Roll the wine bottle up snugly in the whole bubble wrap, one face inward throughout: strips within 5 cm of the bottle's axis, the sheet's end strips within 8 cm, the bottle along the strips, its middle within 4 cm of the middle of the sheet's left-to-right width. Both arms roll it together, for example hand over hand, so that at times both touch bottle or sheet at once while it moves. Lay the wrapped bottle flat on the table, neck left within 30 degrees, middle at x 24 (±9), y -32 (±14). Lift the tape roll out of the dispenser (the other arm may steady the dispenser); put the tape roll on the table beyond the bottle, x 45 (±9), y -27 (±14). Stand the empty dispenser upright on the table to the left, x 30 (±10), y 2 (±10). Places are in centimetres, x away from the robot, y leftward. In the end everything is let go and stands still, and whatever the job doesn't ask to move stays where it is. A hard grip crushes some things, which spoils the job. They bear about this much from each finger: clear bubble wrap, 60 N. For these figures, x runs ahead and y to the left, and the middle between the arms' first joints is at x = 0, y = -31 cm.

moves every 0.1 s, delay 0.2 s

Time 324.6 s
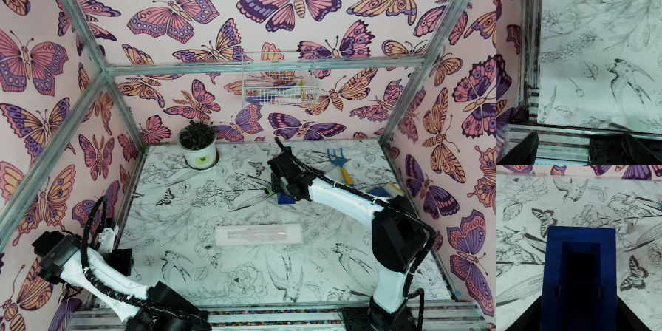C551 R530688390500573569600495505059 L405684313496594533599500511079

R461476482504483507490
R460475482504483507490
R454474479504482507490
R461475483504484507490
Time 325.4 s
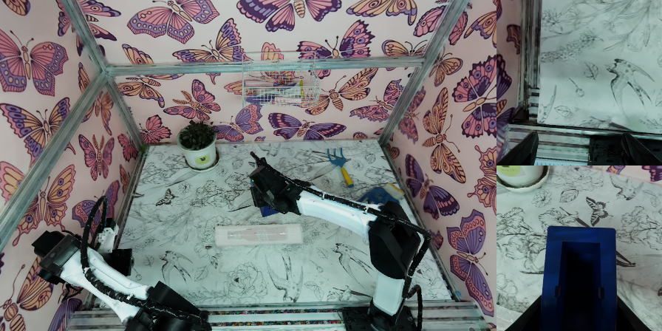C551 R510688378481573566594495533059 L405684313496594533599500511079

R453475485503483508490
R450477486503482508490
R446481483503480508490
R453483485502483507490
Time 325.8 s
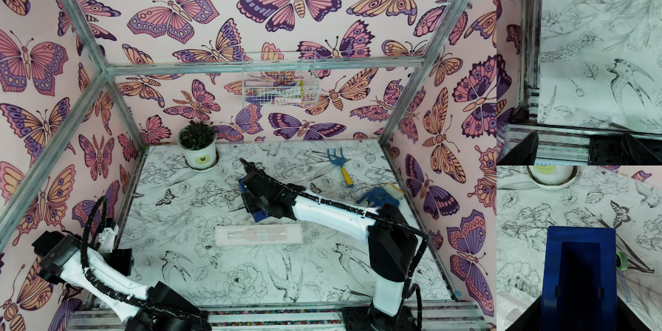C551 R500686373472572564589495545059 L405684313496594533599500511079

R452482482501482507490
R450480482502482508490
R446478480502480508490
R454480482501483508490
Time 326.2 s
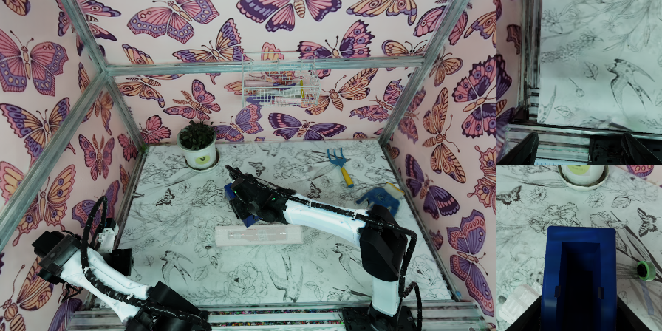C551 R489687368463572559582495557059 L405684313496594533599500511079

R452480480501482508490
R451480479501481507490
R446479478501479507490
R455480479500482507490
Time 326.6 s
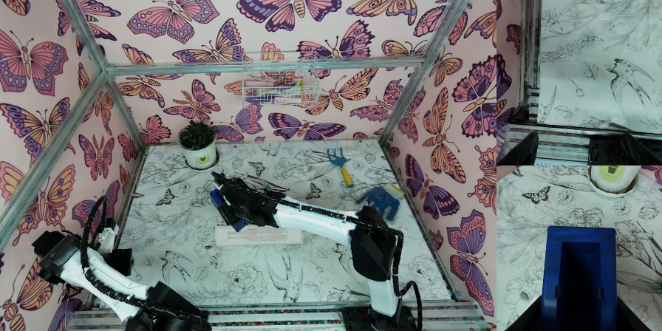C551 R479687363455571554574496568059 L405684313496594533599500511079

R455481476500481507490
R455482475499480506490
R449481474500478506490
R457481476499481507490
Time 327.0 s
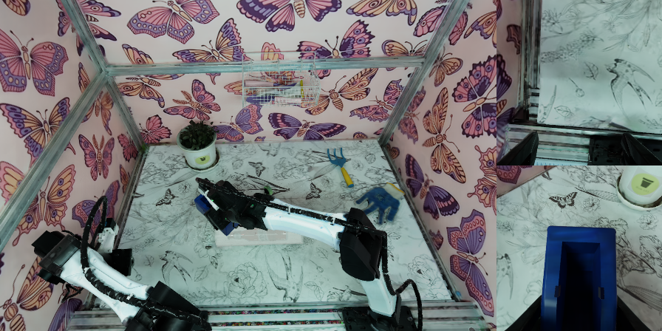C551 R467686358447570547563496577059 L405684313496594533599500511079

R457482473499480507490
R456483471499480506490
R450483471499478506490
R458482473499481506490
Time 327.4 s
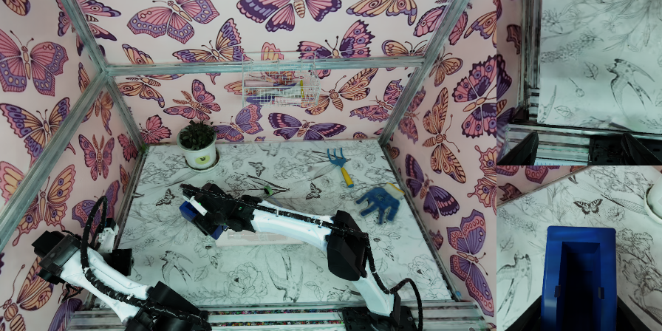C551 R456686353441570540552496585059 L405684313496594533599500511079

R464494474498485505490
R468505476497489504490
R467513480497491503490
R472509483497493504490
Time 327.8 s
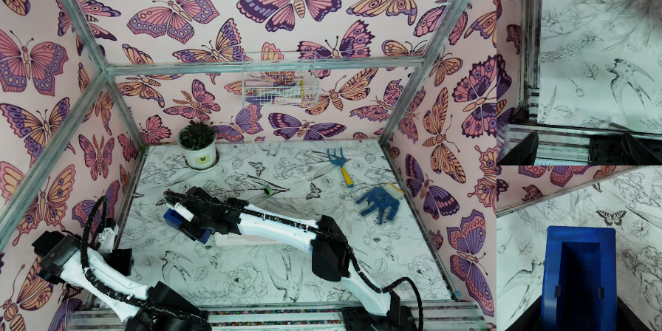C551 R445688348436570533542496591059 L405684313496594533599500511079

R479507486497494504490
R485500490497495505490
R485494494498495507490
R484493495498495507490
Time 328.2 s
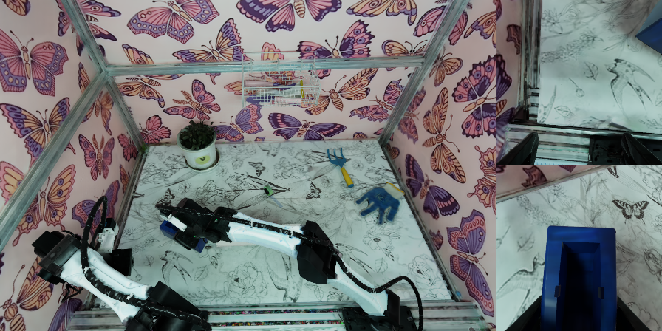C551 R441699345439573529539495592059 L405684313496594533599500511079

R484493496499495508490
R484493496499496508490
R484490496499496509490
R484490496499496508490
